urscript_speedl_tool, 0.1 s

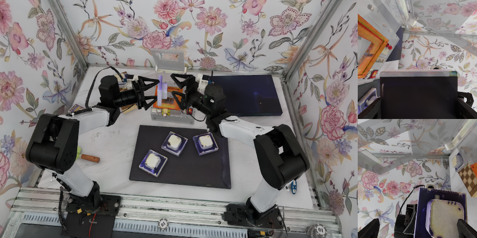R -13 603 551, -76 0 65, 1 100 0, 93. L -88 644 563, 90 10 42, 6 -99 10, 87. Camera 865, 0 83 55, 100 -1 0

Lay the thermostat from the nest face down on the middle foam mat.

speedl(in_tool([0.003, 0.007, -0.001, 0.00, 0.00, 0.00]), a=5) # right
rq_move(1) # right
speedl(in_tool([-0.002, 0.004, -0.004, 0.01, 0.03, 0.01]), a=5) # left
rq_move(66) # left
